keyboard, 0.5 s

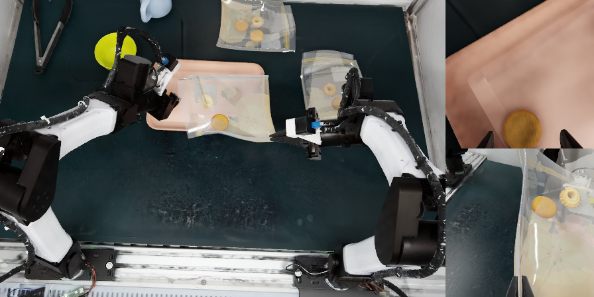R 119 758 289, -94 34 4, -3 -19 98, 2. L -136 867 449, 39 76 52, 80 0 -60, 55. Camera 918, 0 94 33, 100 0 0

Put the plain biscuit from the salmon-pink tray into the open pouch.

R> x2 L> a4 f6 w3 e20 x1
